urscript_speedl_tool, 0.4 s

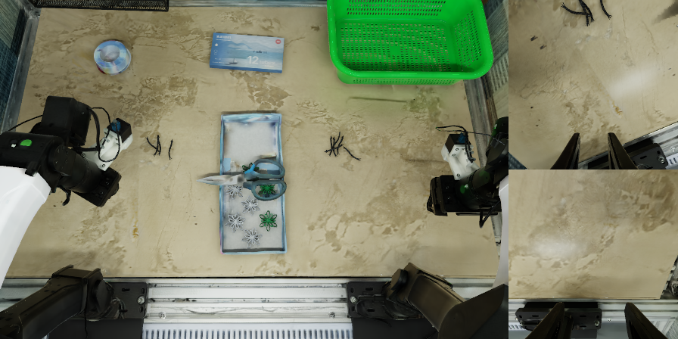R 383 742 172, 0 100 -1, 100 0 0, 55. L -275 734 207, 6 99 11, 87 0 -50, 29. Camera 870, 1 95 31, 100 -1 0

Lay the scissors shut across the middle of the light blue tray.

halt
